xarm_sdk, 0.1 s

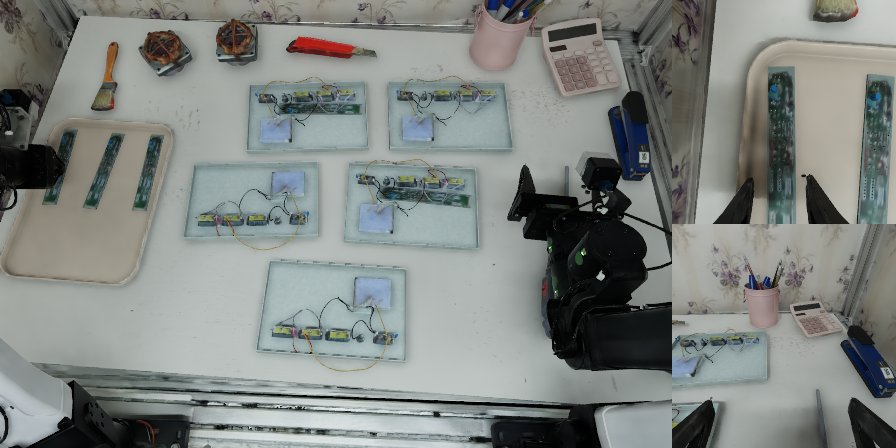R 351 -312 128, 98 -12 -14, -12 -99 2, 95. L 428 491 32, 50 1 -86, 0 -100 -1, 35. Camera 5 -5 718, 42 1 -91, 0 -100 -1
right.set_servo_cartesian([351.4, -312.2, 127.6, 172.1, -81.7, 1.1])
right.set_gripper_position(850)
left.set_servo_cartesian([427.9, 490.7, 32.0, -179.5, -30.2, 0.0])
left.set_gripper_position(312)

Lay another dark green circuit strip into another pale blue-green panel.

right.set_servo_cartesian([351.5, -312.2, 127.8, 172.2, -81.7, 1.0])
left.set_servo_cartesian([424.3, 487.4, 14.6, -180.4, -28.7, -0.1])
left.set_gripper_position(323)
